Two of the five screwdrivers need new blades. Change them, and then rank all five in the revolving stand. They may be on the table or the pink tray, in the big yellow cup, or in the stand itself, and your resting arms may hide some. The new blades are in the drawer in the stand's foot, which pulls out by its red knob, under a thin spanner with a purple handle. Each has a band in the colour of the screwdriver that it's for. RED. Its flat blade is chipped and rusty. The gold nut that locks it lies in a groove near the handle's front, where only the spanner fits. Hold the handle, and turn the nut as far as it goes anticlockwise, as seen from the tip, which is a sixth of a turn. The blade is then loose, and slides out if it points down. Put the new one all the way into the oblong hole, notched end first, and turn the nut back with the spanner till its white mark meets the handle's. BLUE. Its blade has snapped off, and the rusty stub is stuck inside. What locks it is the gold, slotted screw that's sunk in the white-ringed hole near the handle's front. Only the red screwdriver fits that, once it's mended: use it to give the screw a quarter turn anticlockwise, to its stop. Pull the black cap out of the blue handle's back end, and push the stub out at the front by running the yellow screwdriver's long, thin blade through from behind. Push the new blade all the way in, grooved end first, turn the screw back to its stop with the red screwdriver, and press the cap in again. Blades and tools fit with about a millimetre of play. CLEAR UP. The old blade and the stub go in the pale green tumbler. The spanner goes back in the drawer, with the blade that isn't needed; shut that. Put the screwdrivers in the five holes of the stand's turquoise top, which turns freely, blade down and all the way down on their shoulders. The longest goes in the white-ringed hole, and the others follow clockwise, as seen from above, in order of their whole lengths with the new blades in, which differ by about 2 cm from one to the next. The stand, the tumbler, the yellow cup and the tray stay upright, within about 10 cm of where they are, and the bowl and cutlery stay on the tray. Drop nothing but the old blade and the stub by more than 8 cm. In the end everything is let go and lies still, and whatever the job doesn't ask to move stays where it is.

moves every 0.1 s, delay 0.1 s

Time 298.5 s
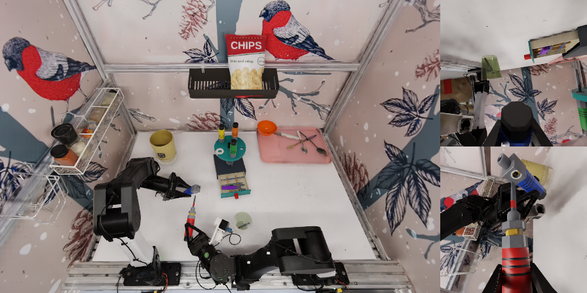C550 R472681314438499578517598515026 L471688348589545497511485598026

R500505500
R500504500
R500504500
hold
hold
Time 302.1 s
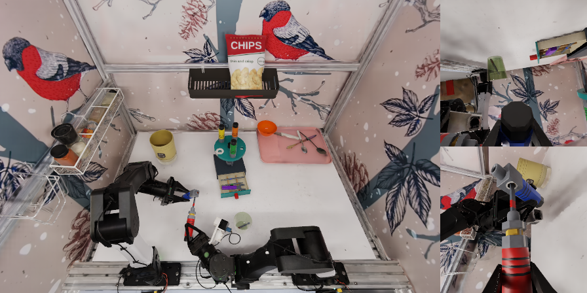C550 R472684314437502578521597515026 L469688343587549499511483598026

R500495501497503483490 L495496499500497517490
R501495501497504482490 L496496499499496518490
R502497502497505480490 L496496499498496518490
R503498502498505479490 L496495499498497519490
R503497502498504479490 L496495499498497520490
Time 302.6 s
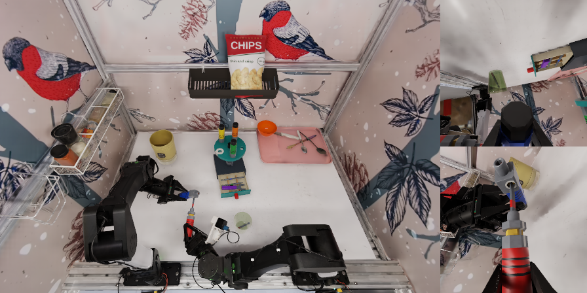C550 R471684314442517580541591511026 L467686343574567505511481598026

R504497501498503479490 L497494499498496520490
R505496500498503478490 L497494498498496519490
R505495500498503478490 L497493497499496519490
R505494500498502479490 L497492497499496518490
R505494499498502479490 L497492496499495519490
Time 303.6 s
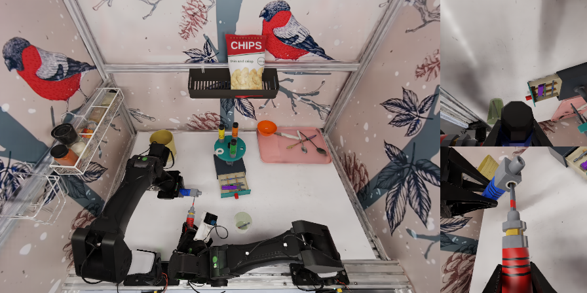C550 R472685315464544582578562501026 L464681343533593513512482598026

R506496500499502478490 L498491496499495519490
R506496502499502478490 L499491496500495518490
R507496502500501482490 L500494497499496513490
R508497502500500487490 L502498498498497507490
R508497501501499495490 L504502499497499499490
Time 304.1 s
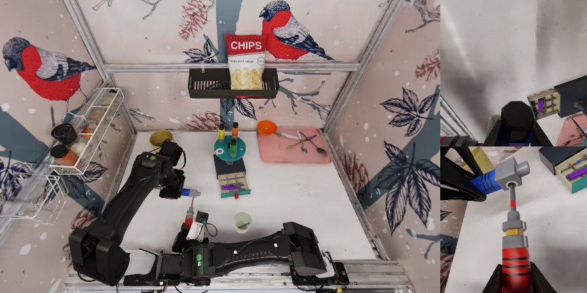C550 R471685314475552581589546498026 L462678342513598516511482598026

R506497502502499501490 L503504500497500494490
R506497501503499505490 L504505501497501490490
R506494500502498508490 L507506500497503487490
R506492501502499506490 L508503501498504489490
R506490502501500504490 L508499502500504492490
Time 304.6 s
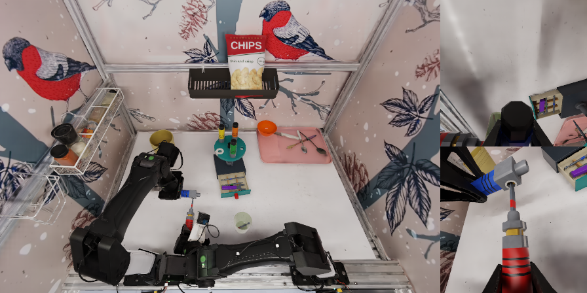C550 R471687314469549581586552501026 L462681342521597512509486599026

R505491498 L507498502501503495490
R505492494 L507498502501503496490
R506492491 L507498502501502496490
R506492493 L507498502501502496490
R505492492 L506498503501501497490
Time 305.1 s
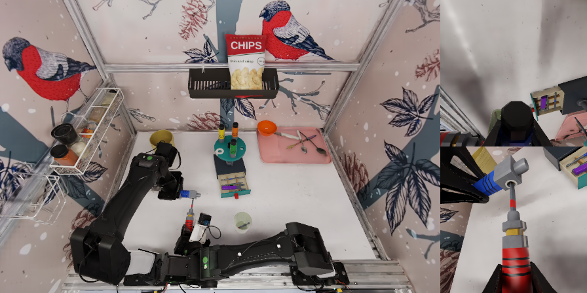C550 R471686313469548582585553501026 L463681341523597511511486598026

R504493490 L505498504
R503494488 L503498504
R502495486 L502498504
R502495489 L500499505
R502496492 L499499505
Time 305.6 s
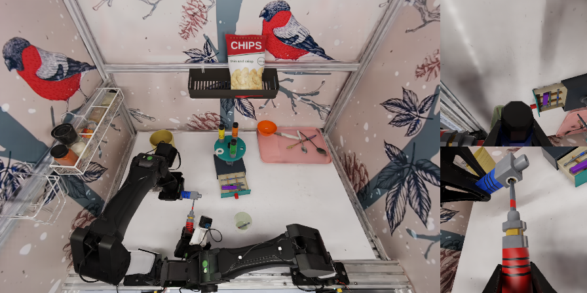C550 R472686310469549582584554500026 L464680341526596510511487599026

R503496496 L498499505
R503495497 L498500504
R502495497 L497500503
R502494497 L497500502
R502495497 L497500501
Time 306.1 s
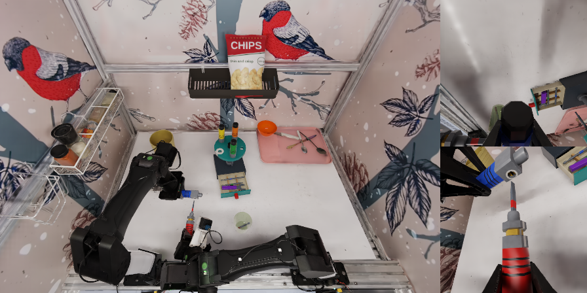C550 R472686310469549581584554500026 L464680342527596511511485598026

R502496498 L498500501
R502497500
R501497502
R500497502
R500498502
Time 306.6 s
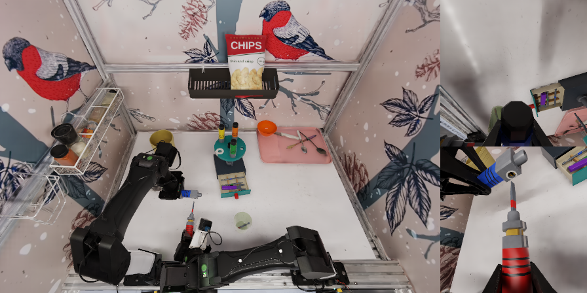C550 R472685309469549581585553500026 L464680342526596512511485598026

R500499502
hold
hold
hold
hold
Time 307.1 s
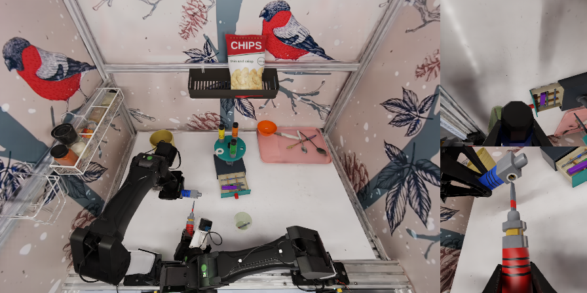C550 R472685309470548582585553500026 L464680342525596512511485598026

R504506487500499497490
R508511474499497494490
R512516462499496491490
R511513469499496492490
R524511484498497491490
R537510499498497490490
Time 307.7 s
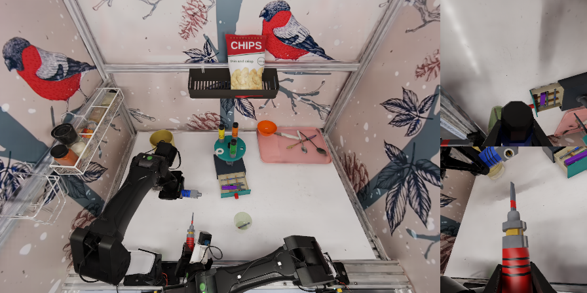C550 R474689297468550580588547505026 L464680342525596512511485598026

R547510505497497489490
R547501510496496491490
R542493515495496494490
R541493519495496494490
R531496517495497495490
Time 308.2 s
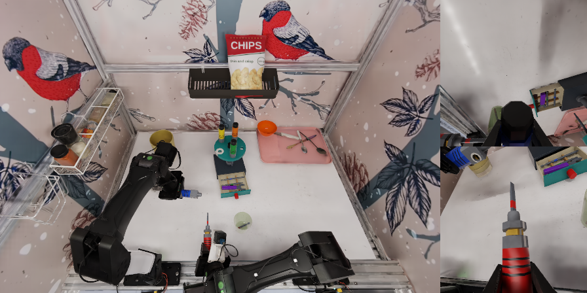C550 R490692301473554580593535508026 L464680342525596512511485598026

R529498517496496495490
R530498518495495495490
R537498522495495493490
R527496517495496496490
R525496517496495496490
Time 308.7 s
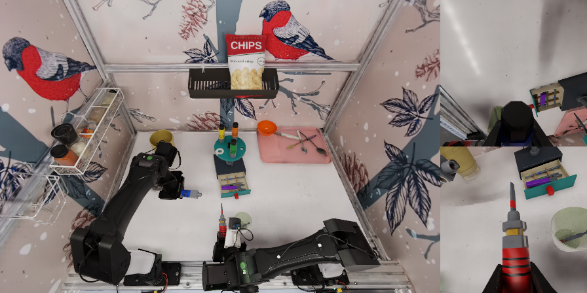C550 R505690312476557579595529508026 L464680342525596512511485598026

R528499518496494495490
R535501522495494493490
R526498517496495495490
R523498516496494496490
R524501518496493495490
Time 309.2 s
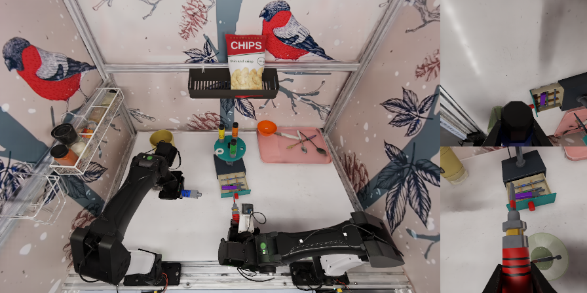C550 R515688320478559578597523510026 L464680342525596512511485598026

R531503523495492494490
R523500518496493496490
R519500516496492496490
R519503517496491495490
R525506523495491495490
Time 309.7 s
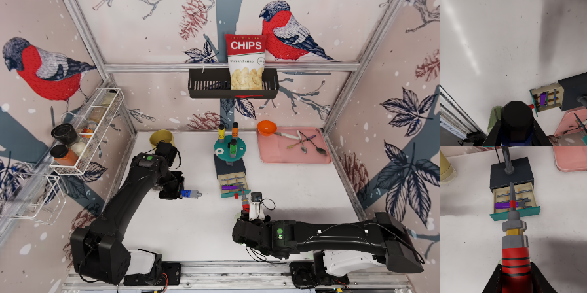C550 R527688330482563576598515512026 L464680342525596512511485598026

R519503517496492497490
R514504516497490498490
R514507518497489497490
R520510525496490497490
R513505517497491499490
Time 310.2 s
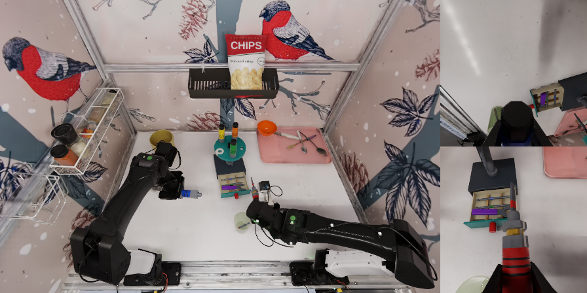C550 R540691342487567573599506512026 L464680342525596512511485598026

R507508516498489500490
R506513517499488500490
R513518523499489500490
R506512517499490501490
R501513517500489502490
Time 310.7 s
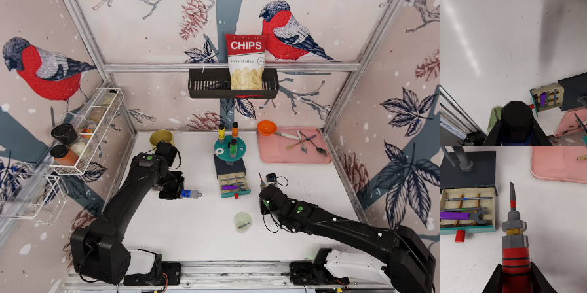C550 R550697350491570571599499514026 L464680342525596512511485598026

R500518519500489502490
R507525523500490502490
R503519517501491503490
R499516518502489504490
R497514521504489504490
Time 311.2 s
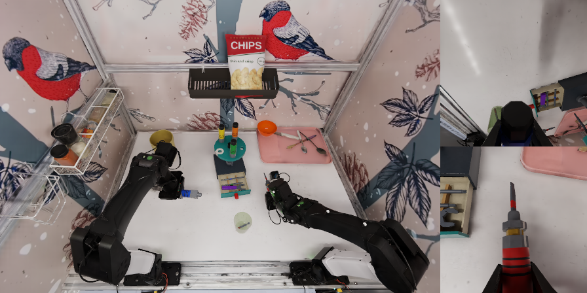C550 R556706357492573568598495518026 L464680342525596512511485598026

R500517522503490504490
R500516519503491504490
R494511513504491505490
R489508509505492506490
R488507505505493506490
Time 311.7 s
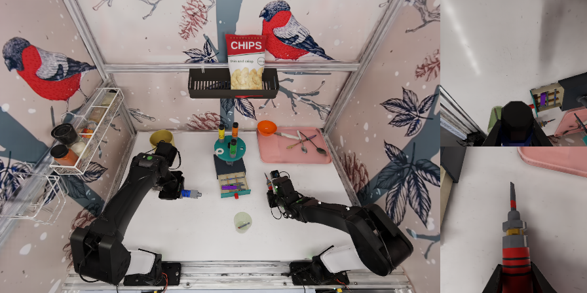C550 R561715363491574566597492522026 L464680342525596512511485598026

R489506504504494506490
R490504504504495507490
R490502504504495507490
R491503502503495507490
R491504501503495506490
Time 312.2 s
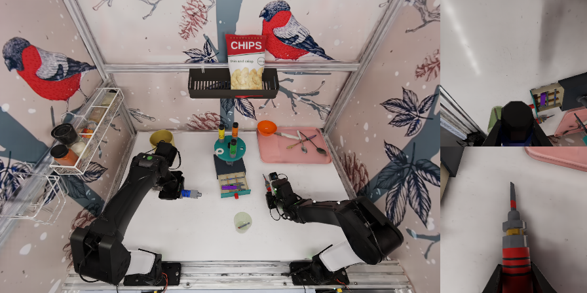C550 R560720364490574567597492523026 L464680342525596512511485598026

R491503501503495506490
R491501501503496506490
R492500499502496505490
R493500497501496505490
R493500496500496505490
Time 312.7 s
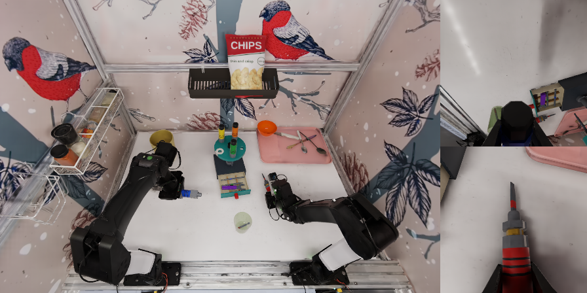C550 R559720365489572569597493523026 L464680342525596512511485598026

R494500496500496505490
R493500496500496504490
R494500496500496504523
R495500497500497503523
R496500497499497502520
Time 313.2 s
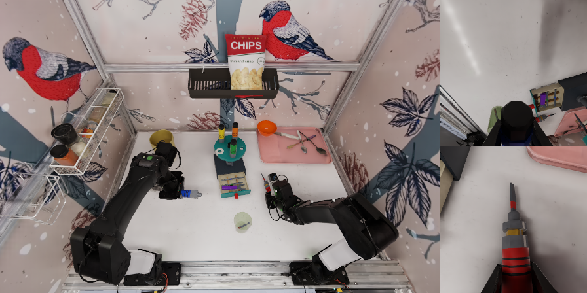C550 R558720365486571569597495525047 L464680342525596512511485598026

R498500498
hold
R502500499
R502500499
R503500500
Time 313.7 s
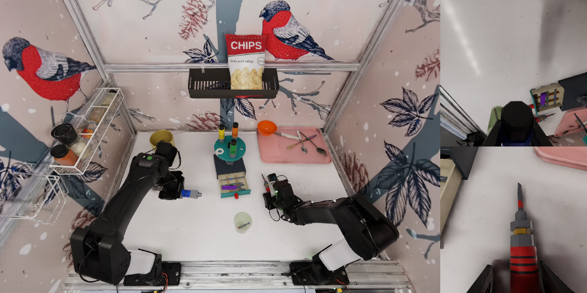C550 R557720364483571568596497527047 L464680342525596512511485598026

R502500500
hold
hold
R501486500 L507499504504507500490
R502472500 L515497507509513500490
R506460501501502505495 L520496512514519499490
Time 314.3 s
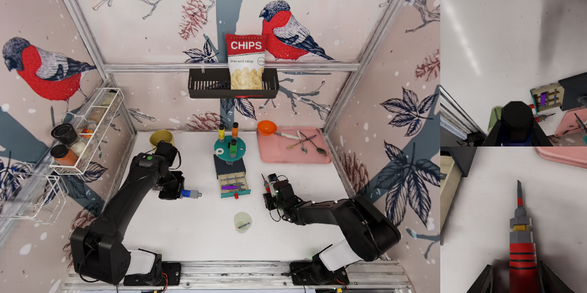C550 R558720363483572567596497527047 L464680342526596512512485598026

R509453504501503510495 L522496515517522499490
R514461500498505516500 L521496517518523499490
R515468496495504520500 L522496515519523499490
R514470493494504523500 L523496515519524499490
R512466492495503525500 L523495515520524499490
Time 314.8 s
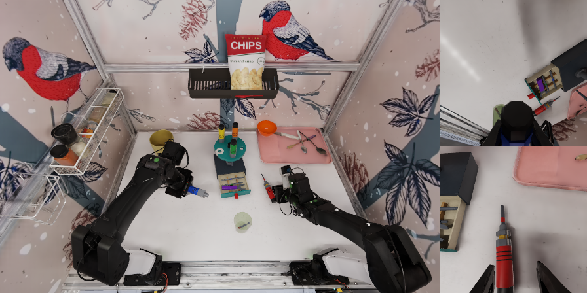C550 R567703363478568570598512518043 L473679347531593521538468587026

R509460492498502526500 L523493515521523499490
R508456491499501527500 L524492514521523499490
R501466492499499521500 L518493511517518499490
R499466490499498520500 L518491511517517499490
R501463489500498521500 L519492511517517499490
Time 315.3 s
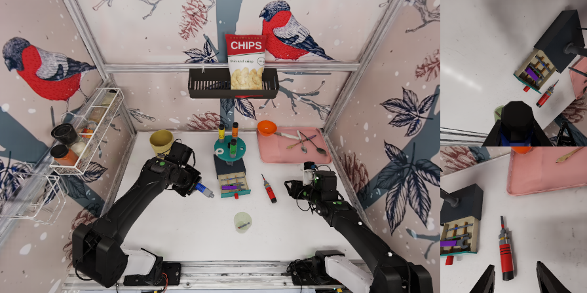C550 R574690360466562571592538512043 L479678351537588529556454569026

R503463490501498519500 L518492509516516498490
R503457489502498519500 L518491510517516498490
R500456486502497520500 L519490510517516498490
R500458485502497519500 L520489509517516498490
R499455482503497519500 L521488509518517498490
